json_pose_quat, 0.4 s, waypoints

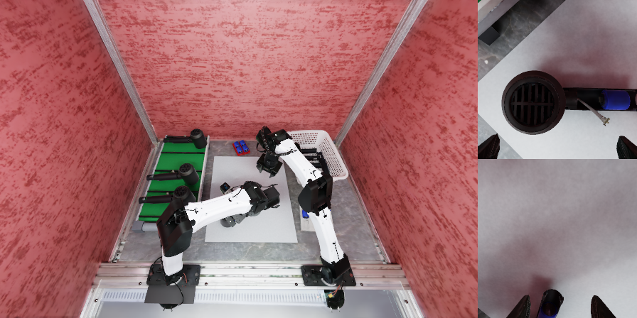R 410 -79 130, 3 6 -100, -51 -86 -7, 44. L 223 64 144, 38 31 -87, 71 -70 6, 90. Camera -119 57 893, 63 0 -78, 0 -100 1
{"right": {"position": [0.410, -0.079, 0.130], "rotation": [0.033, -0.964, 0.265, -0.007], "gripper": 0.044}, "left": {"position": [0.223, 0.064, 0.144], "rotation": [0.068, -0.890, -0.379, -0.244], "gripper": 0.090}}

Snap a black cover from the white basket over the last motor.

{"right": {"position": [0.484, -0.191, 0.159], "rotation": [-0.028, -0.987, 0.102, -0.121], "gripper": 0.022}, "left": {"position": [0.218, 0.006, 0.169], "rotation": [-0.166, -0.920, -0.356, -0.017], "gripper": 0.091}}
